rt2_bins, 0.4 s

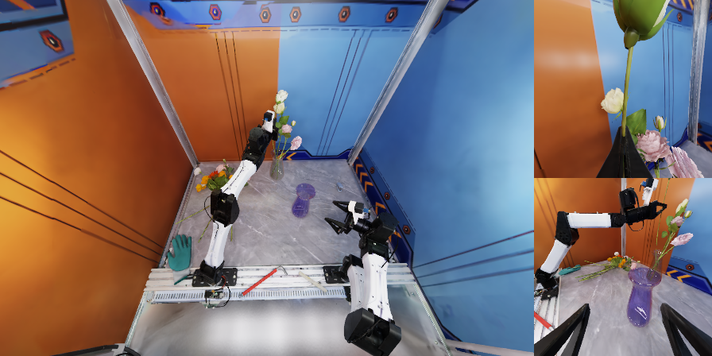R 198 -219 252, 57 82 -2, 82 -57 1, 93. L 601 10 440, 86 -44 27, -43 -90 -11, 2. Camera -133 59 878, 64 -1 -77, -2 -100 -1

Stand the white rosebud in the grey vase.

0 128 128 128 128 128 128 0 138 124 96 131 139 128 255
